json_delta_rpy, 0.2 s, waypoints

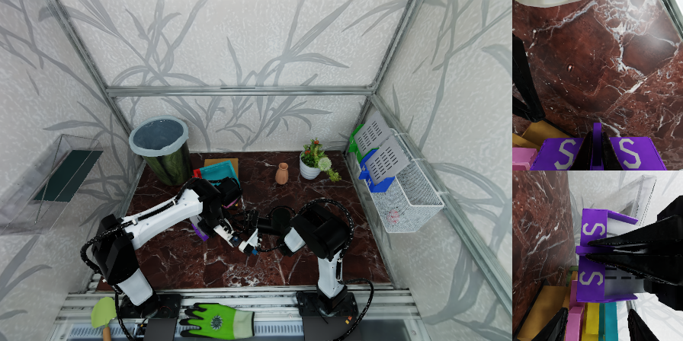R 257 21 144, 18 98 1, -3 0 100, 54. L 219 78 144, 0 0 -100, -74 67 0, 8. Camera -116 -58 893, 64 -1 -77, -1 -100 0

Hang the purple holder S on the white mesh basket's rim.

{"right": {"position": {"x": -4.3, "y": 10.0, "z": -8.2}, "rotation": {"roll": 0.0, "pitch": 1.5, "yaw": 3.0}}, "left": {"rotation": {"roll": 0.1, "pitch": 0.1, "yaw": 0.1}, "grip": 0.00}}
